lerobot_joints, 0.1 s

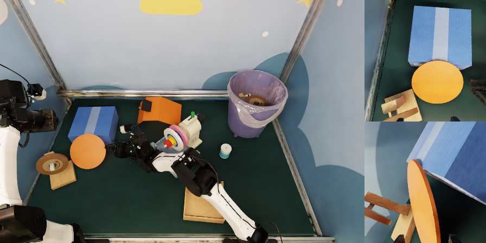R joints 50 149 102 36 -23 50, 390 262 77, 29 94 -17, 52 -30 -80, 36. L joints 20 83 99 -68 7 8, 336 400 316, 61 8 -78, 14 -99 0, 39. Camera -133 -43 882, 64 -2 -76, 0 -100 2
{"right_j1.pos": 50.4, "right_j2.pos": 148.9, "right_j3.pos": 102.2, "right_j4.pos": 36.1, "right_j5.pos": -23.1, "right_j6.pos": 50.4, "right_grip.pos": 39, "left_j1.pos": 19.7, "left_j2.pos": 82.6, "left_j3.pos": 98.9, "left_j4.pos": -68.3, "left_j5.pos": 7.1, "left_j6.pos": 8.0, "left_grip.pos": 41}

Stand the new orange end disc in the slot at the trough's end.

{"right_j1.pos": 50.8, "right_j2.pos": 150.6, "right_j3.pos": 102.8, "right_j4.pos": 38.3, "right_j5.pos": -21.6, "right_j6.pos": 50.4, "right_grip.pos": 38, "left_j1.pos": 19.6, "left_j2.pos": 82.5, "left_j3.pos": 98.4, "left_j4.pos": -68.1, "left_j5.pos": 7.0, "left_j6.pos": 8.5, "left_grip.pos": 41}
